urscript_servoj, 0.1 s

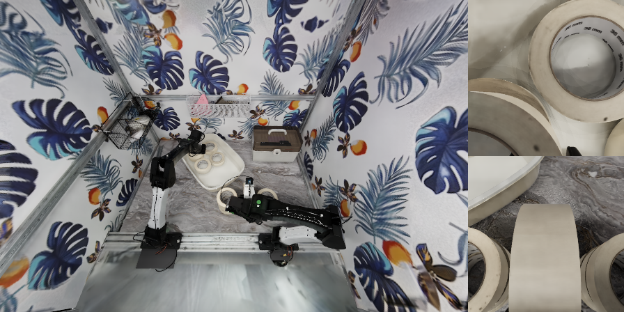R joints 75 63 56 -69 43 68, 166 -142 190, 70 0 -72, 1 -100 1, 36. L joints -15 135 116 -38 -5 -9, 574 171 77, 54 -5 -84, -7 -100 1, 27. Camera -152 -79 891, 64 1 -77, 1 -100 0
servoj([1.3036, 1.0977, 0.9817, -1.1991, 0.7513, 1.1808]) # right
rq_move(157) # right
servoj([-0.2604, 2.3618, 2.0278, -0.6638, -0.0887, -0.1522]) # left
rq_move(182) # left

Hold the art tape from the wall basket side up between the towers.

rq_move(255) # right
servoj([-0.2777, 2.4482, 2.2063, -0.7708, -0.1571, -0.2464]) # left
rq_move(255) # left
